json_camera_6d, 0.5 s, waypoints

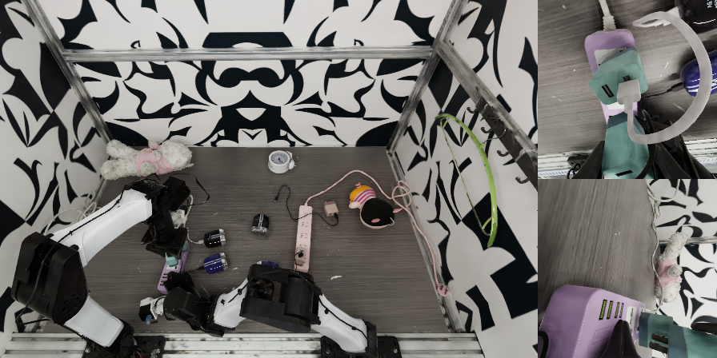R -284 282 864, -62 -32 72, -14 -85 -50, 0. L -275 211 835, -3 73 68, 98 14 -11, 38. Camera 891, 0 -63 -78
{"right": {"position": [-0.284, 0.282, 0.864], "rotation": [-0.775, 0.411, -0.479, -0.140, -0.852, -0.505], "gripper": 0.000}, "left": {"position": [-0.275, 0.211, 0.835], "rotation": [0.181, -0.663, 0.726, 0.983, 0.144, -0.113], "gripper": 0.038}}

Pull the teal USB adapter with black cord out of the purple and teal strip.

{"right": {"position": [-0.282, 0.265, 0.840], "rotation": [-0.764, 0.393, -0.511, -0.089, -0.849, -0.520], "gripper": 0.000}, "left": {"position": [-0.301, 0.197, 0.824], "rotation": [0.075, -0.728, 0.681, 0.997, 0.047, -0.060], "gripper": 0.000}}
